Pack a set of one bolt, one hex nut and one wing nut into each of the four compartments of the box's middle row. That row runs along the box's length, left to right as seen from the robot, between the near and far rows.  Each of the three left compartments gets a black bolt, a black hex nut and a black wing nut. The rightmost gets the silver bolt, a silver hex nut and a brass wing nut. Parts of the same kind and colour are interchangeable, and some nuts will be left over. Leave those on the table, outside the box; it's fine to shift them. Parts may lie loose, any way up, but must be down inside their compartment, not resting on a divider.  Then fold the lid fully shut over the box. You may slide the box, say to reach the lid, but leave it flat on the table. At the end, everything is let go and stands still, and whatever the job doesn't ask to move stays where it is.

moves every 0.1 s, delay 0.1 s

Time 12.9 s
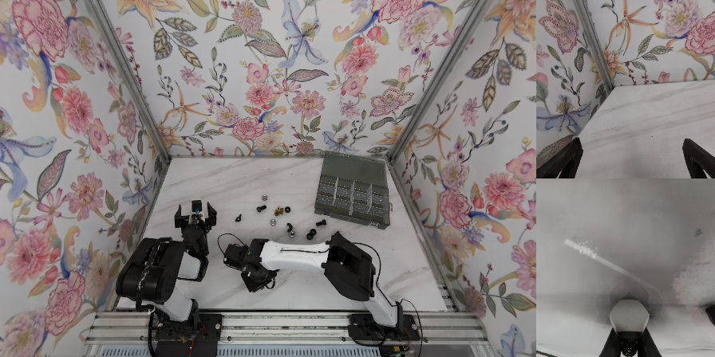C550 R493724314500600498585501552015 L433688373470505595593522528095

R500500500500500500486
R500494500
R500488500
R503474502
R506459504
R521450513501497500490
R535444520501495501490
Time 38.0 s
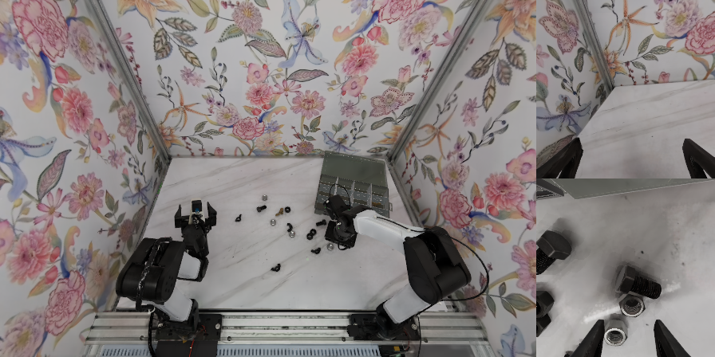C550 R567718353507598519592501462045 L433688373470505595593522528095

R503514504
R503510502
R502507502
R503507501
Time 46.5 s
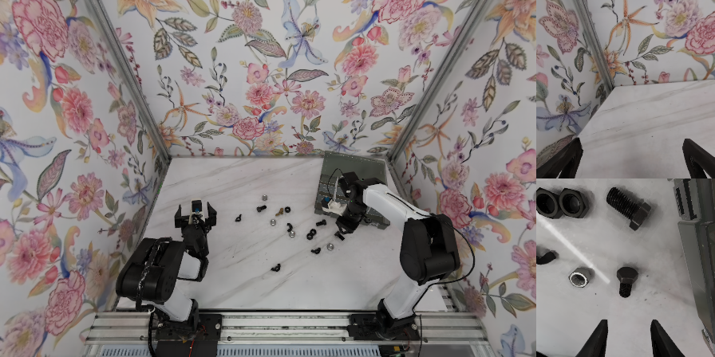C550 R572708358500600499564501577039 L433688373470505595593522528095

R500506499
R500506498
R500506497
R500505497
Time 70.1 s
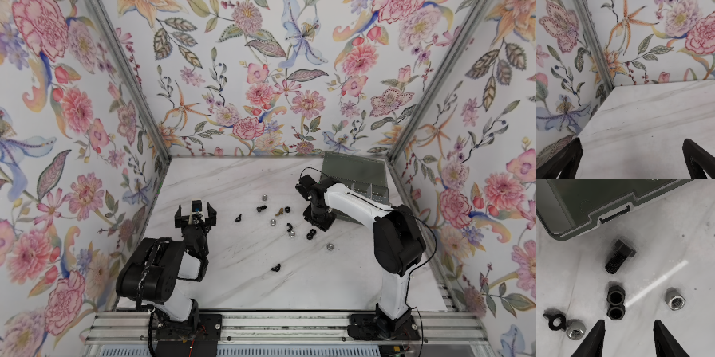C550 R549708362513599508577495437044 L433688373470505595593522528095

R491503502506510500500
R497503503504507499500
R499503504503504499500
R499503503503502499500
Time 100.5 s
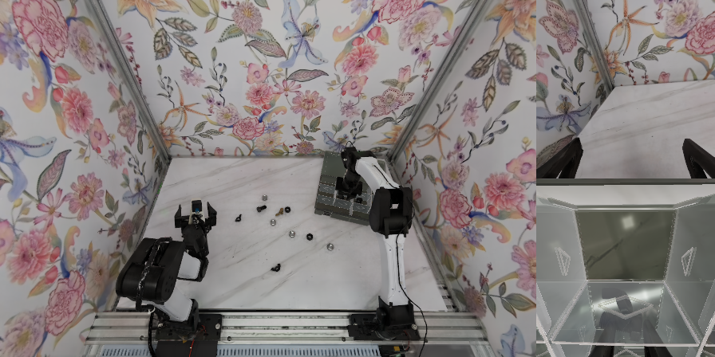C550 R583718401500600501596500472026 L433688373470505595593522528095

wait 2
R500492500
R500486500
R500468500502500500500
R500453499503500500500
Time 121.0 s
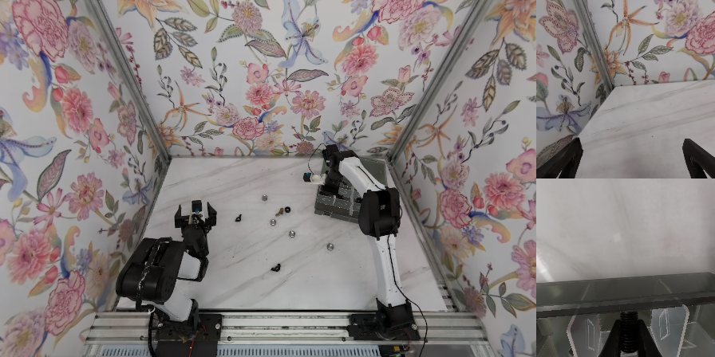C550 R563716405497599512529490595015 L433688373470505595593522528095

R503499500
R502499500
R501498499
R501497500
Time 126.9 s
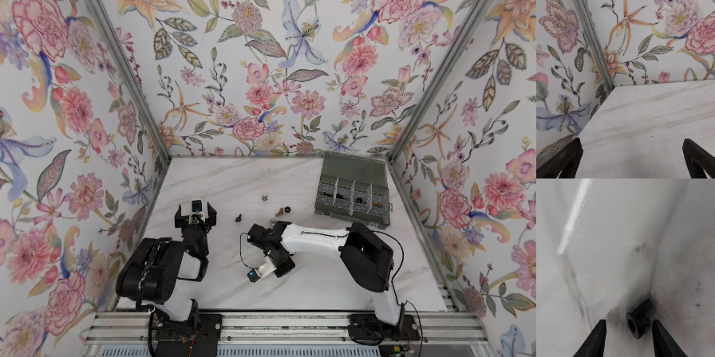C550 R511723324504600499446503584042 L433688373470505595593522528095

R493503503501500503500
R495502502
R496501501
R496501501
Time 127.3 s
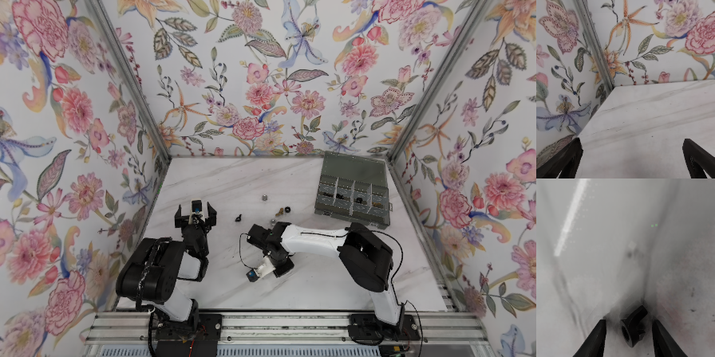C550 R509723324502600500446502584042 L433688373470505595593522528095

R497501501
R497501501
R497500500
R498500500
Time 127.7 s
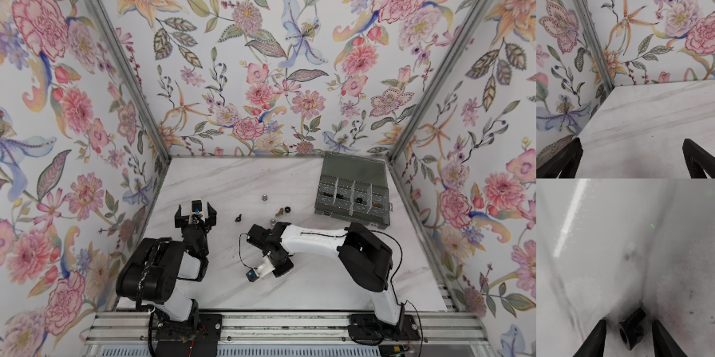C550 R509724324502600500446501584042 L433688373470505595593522528095

hold
hold
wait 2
R500500500500499500460
R500500500500499500460
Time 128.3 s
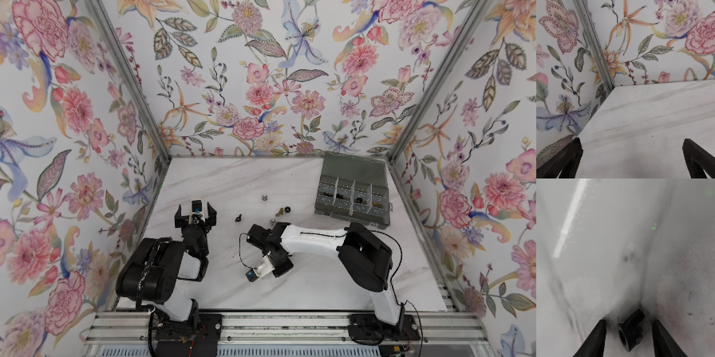C550 R509724324501600500446501584031 L433688373470505595593522528095

R500500500500500500480
R503502499500500499485
R502501499500500499485
R502501499500500499485
R502495499
R502489499
R505473502
R507458506500501499490
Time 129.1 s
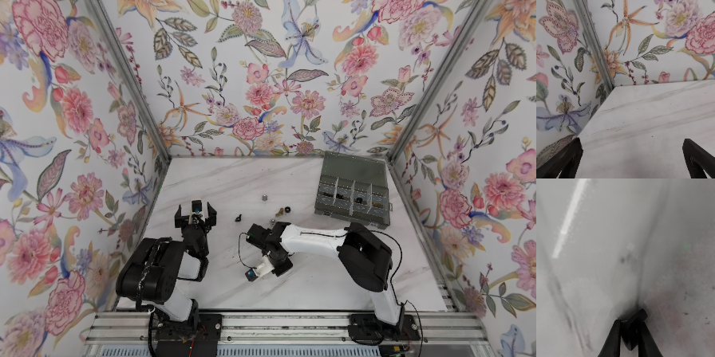C550 R509723324501600499446501584016 L433688373470505595593522528095

R514446523502506502490
R522440537503511503490
R538445554504517504490
R546453563505520503490
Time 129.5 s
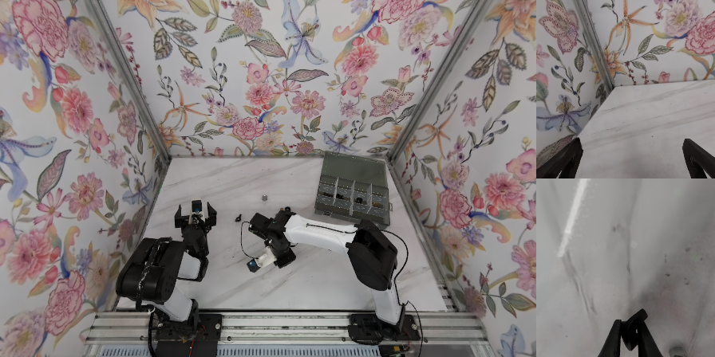C550 R512713331502600499452501588016 L433688373470505595593522528095

R551464565505521503490
R551470566505521503490
R549473568506520503490
R548475570507520503490
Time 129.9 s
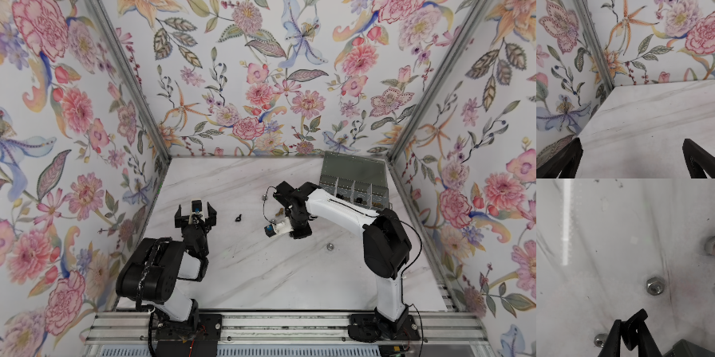C550 R527705352499600501477498597016 L433688373470505595593522528095

R548480570506520502490
R549486568505520501490
R550487567505521501490
R551486566506521502490
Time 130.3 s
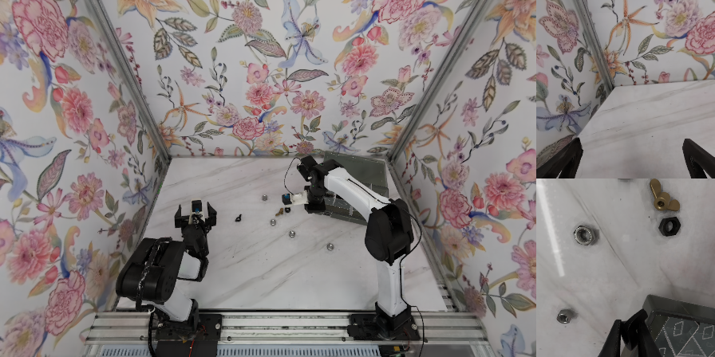C550 R542701376497600508501492600016 L433688373470505595593522528095

R550486565507520502490
R548488564507519502490
R540497552506514502490
R533505540504509501490
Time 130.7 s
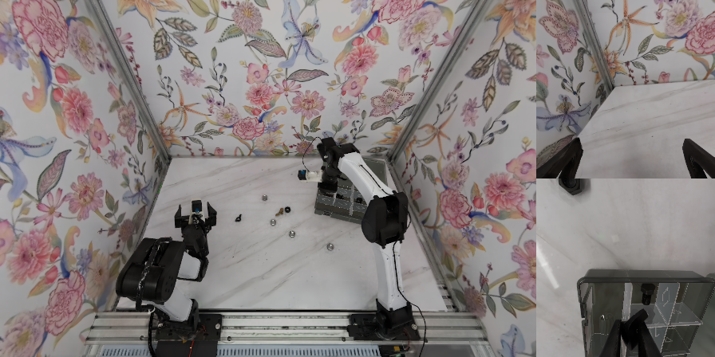C550 R557699398496599516522485596016 L433688373470505595593522528095

R521515520501504500490
R511519513
R505522508501500500490
R503525509501500500490
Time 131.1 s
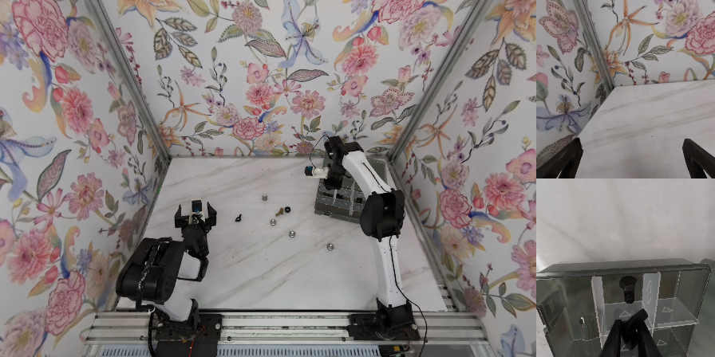C550 R563705404498599514528487595016 L433688373470505595593522528095

R502526510501500500490
R502528509
R502524507501500500490
R502517507501500500490
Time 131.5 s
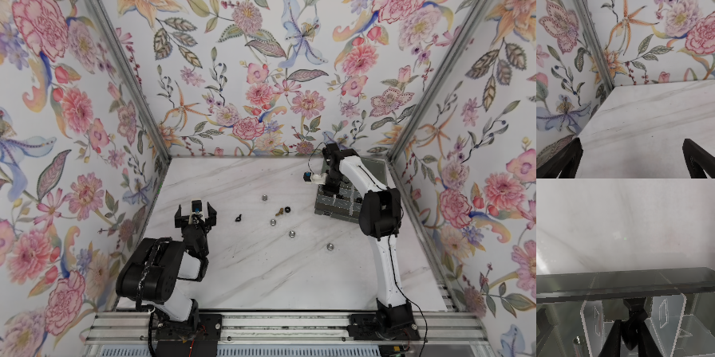C550 R563715403498599511527490596016 L433688373470505595593522528095

R502506510
R502500509503500501490
R502499508
R502499507
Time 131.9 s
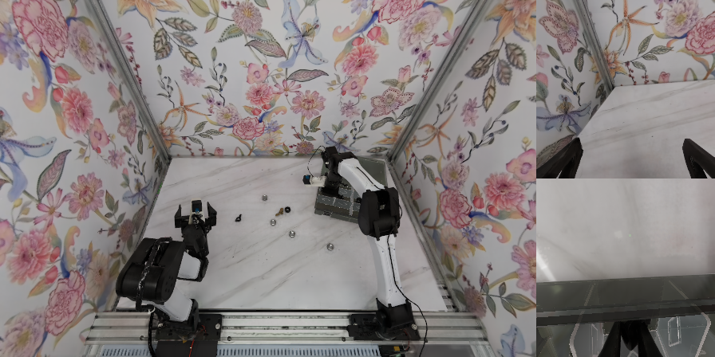C550 R563718404498599510527491596016 L433688373470505595593522528095

R502499507
R502499507
R502499507
R502499506
R503499505
R503499502
R503499501
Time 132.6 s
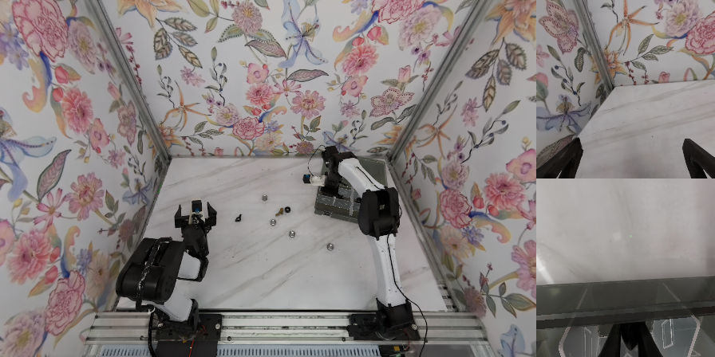C550 R563718405497599512527490596016 L433688373470505595593522528095

R502500500
R502500500
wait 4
R501500500500500499514
R501500500500500499509
R501500500500500499507
hold
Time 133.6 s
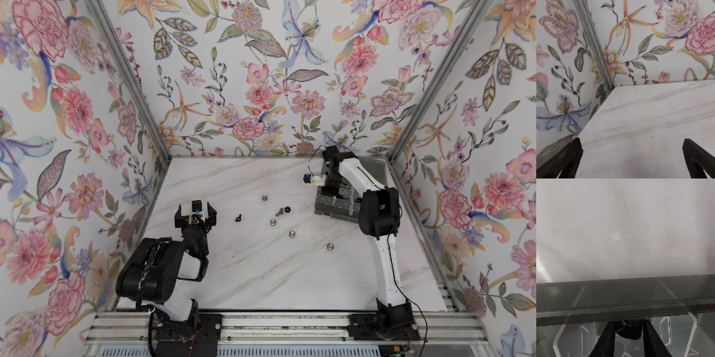C550 R563718405497599512527489596025 L433688373470505595593522528095

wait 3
R499494500
R499488500
R499472500502500500500
R499458498503500501500
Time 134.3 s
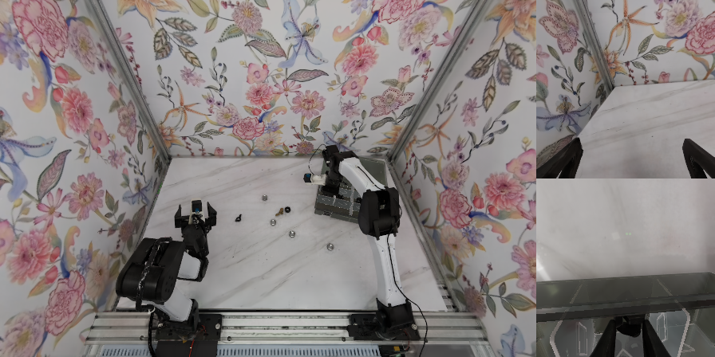C550 R564717406498599513528488595025 L433688373470505595593522528095

R495452494503501502500
R490447490504501503500
R477453483503503504519
R466459478502504506519
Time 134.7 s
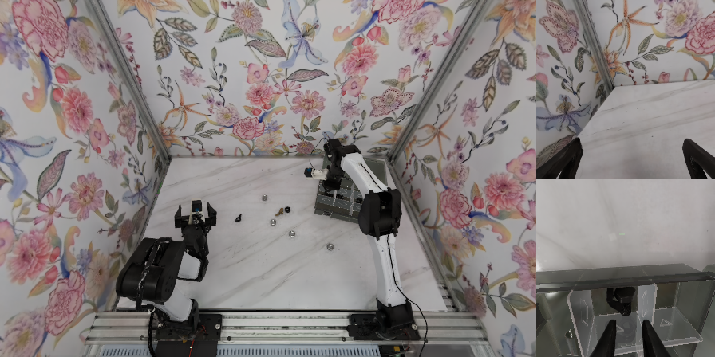C550 R564709407498599515528486595029 L433688373470505595593522528095

R446473472499506507510
R433488466495508509500
R427503461492510509500
R427510459490512509500
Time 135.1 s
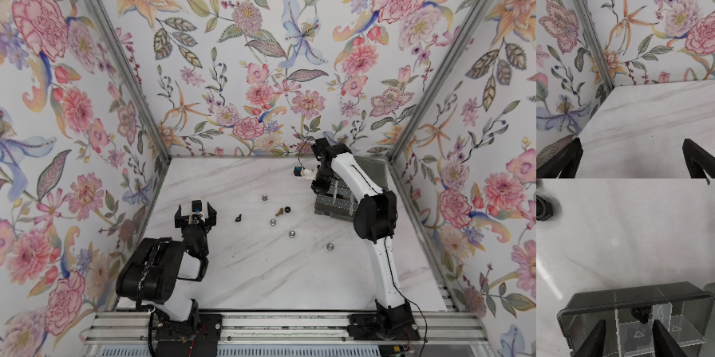C550 R548704401495599515531487594043 L433688373470505595593523528095

R436511464490512508500
R445512470491511508500
R461512478492509505500
R472508484494507504500
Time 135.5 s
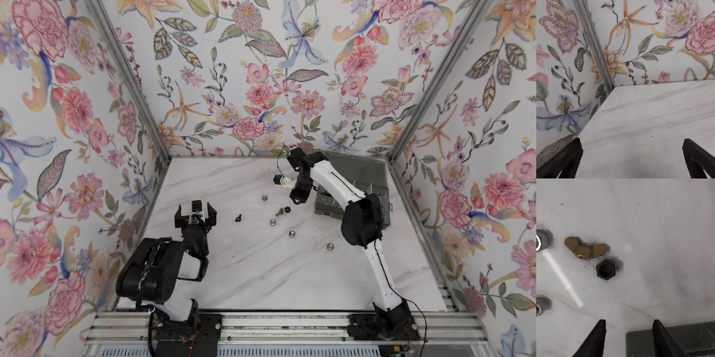C550 R528708391491599509537495593043 L433688373470505595593523528095

R483501491496506504500
R490496493497504503500
R493495494498503503500
R493496494498502503500
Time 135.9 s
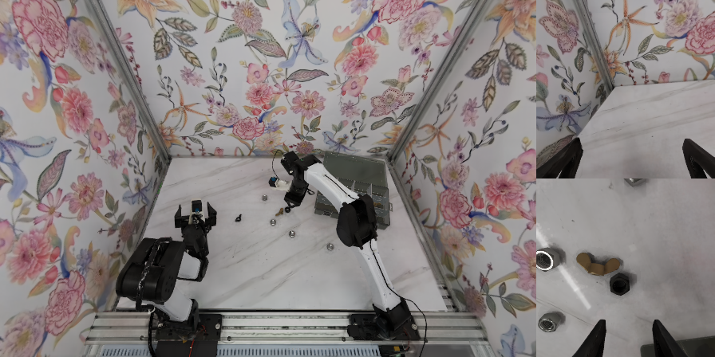C550 R525710389491599507542498591043 L433688373470505595593523528095

R494497494498502503500
R494497494498501503500
R495497494498501502500
R496497495
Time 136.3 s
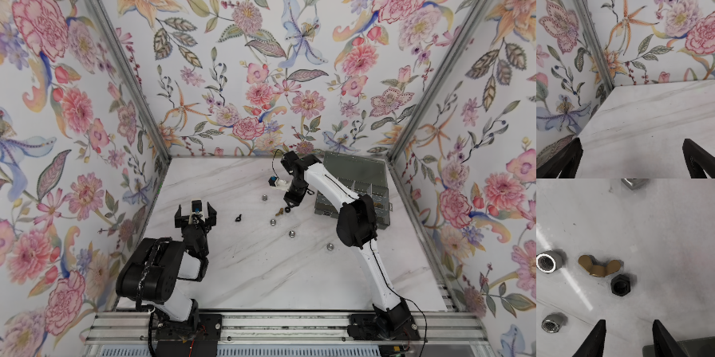C550 R524710389490599506543499590043 L433688373470505595593523528095

R498497496
R498497497
R499497498
R500497500
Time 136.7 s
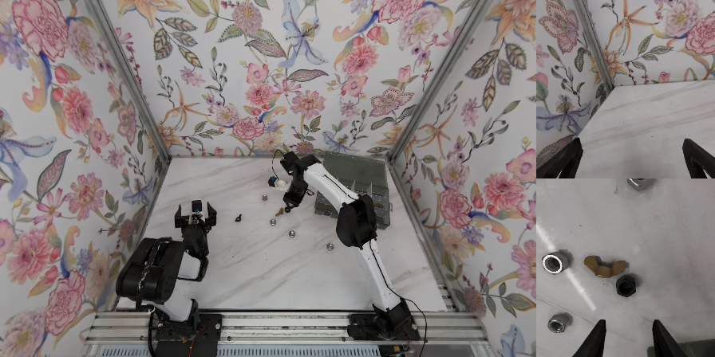C550 R523710388489599505544501590043 L433688373470505595593523528095

R500498500
R501497501
R500498501
R500498501
R500497501
R500497501
R500498501
R500498501
R499503501501498501500
R499508502501497501500
R496520502501494502500
R494528504503490504500
R493529506503491504500
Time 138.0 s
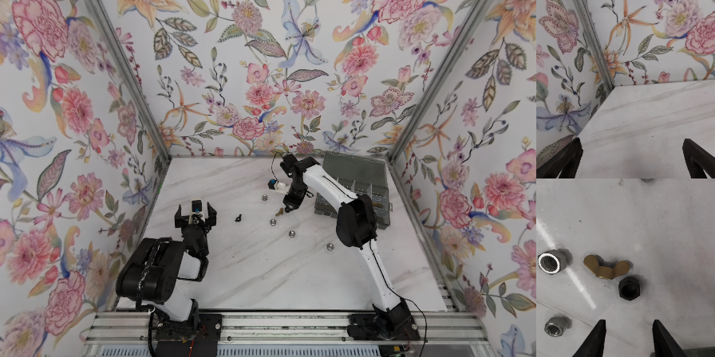C550 R524715387489599503542502591043 L433688373470505595593523528095

R491523508504494504500
R490513512505496505500
R492514509504497504500
R495513504501498502500
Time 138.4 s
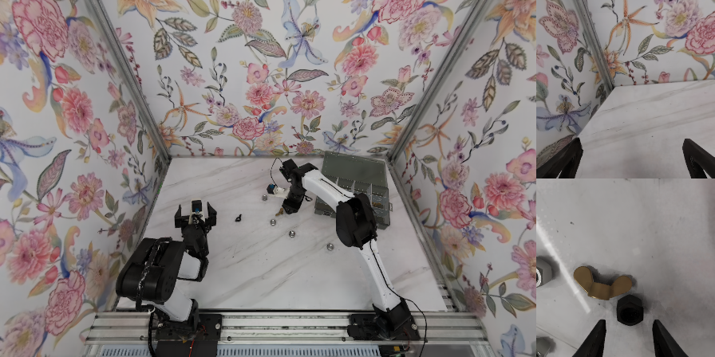C550 R522721388486599505537501593043 L433688373470505595593523528095

R497511502
R498508502
R498508501
R498508501
R498508501
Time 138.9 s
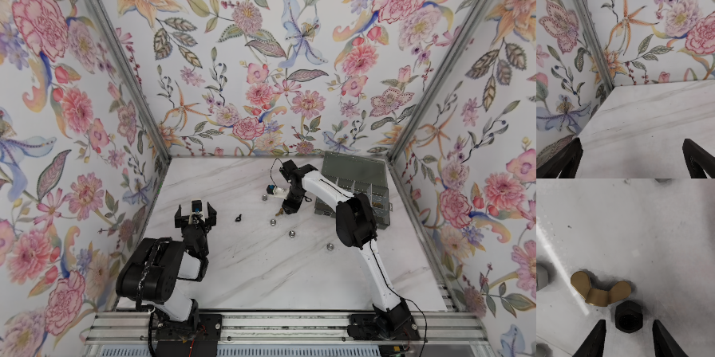C550 R522721388485599505537501593043 L433688373470505595593523528095

R499508500
R500508499
R501507499
R501505499
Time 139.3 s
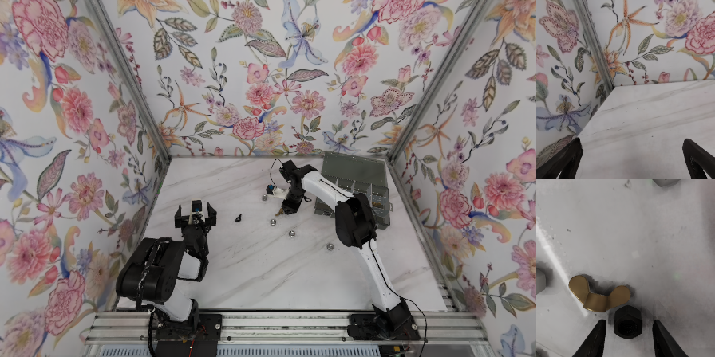C550 R521723388485599505536501593043 L433688373470505595593523528095

R501502499
hold
hold
R501501499500500500460
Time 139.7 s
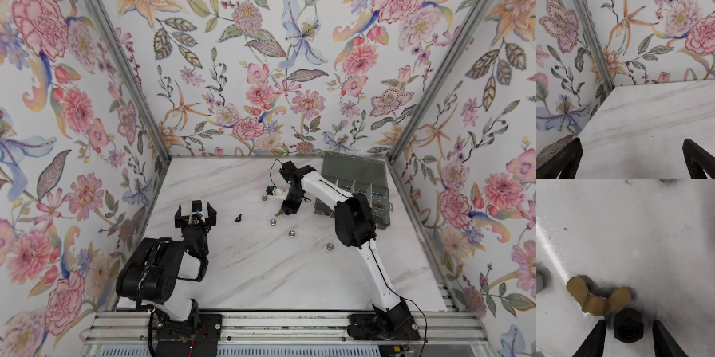C550 R521723388485599505535501593043 L433688373470505595593523528095

R501501499500500500460
R501501499500500500478
R501500499500500500478
R501500499500500500478
R501494499
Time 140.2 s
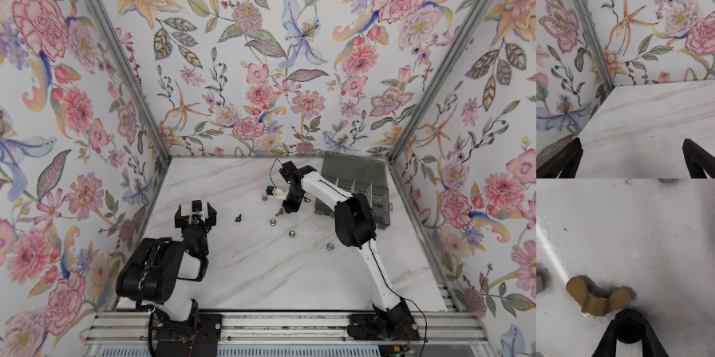C550 R521723388485599505535501594023 L433688373470505595593523528095

R501488499
R503473500500505500490
R505458502500510500490
R512448506500522501490
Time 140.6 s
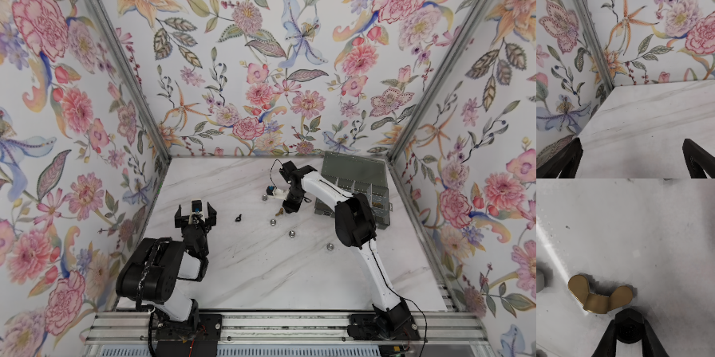C550 R521722388485599504536502593023 L433688373470505595593523528095

R518445509500532502490
R532450510499542502490
R544449514499550502490
R551447520502554502490
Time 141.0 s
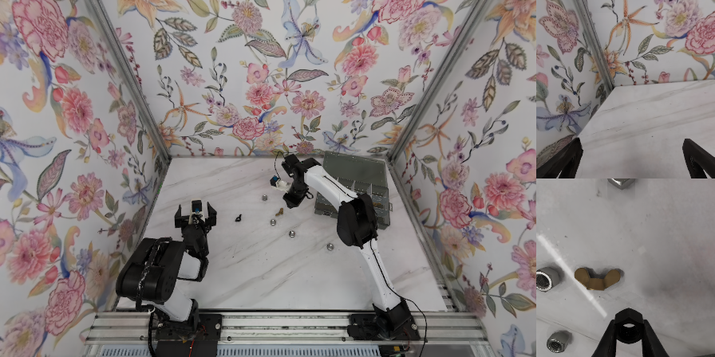C550 R525714390486599504559505580023 L433688373470505595593523528095

R553449523504556502490
R553454523505556503490
R552459523505556503490
R552463523505555503490
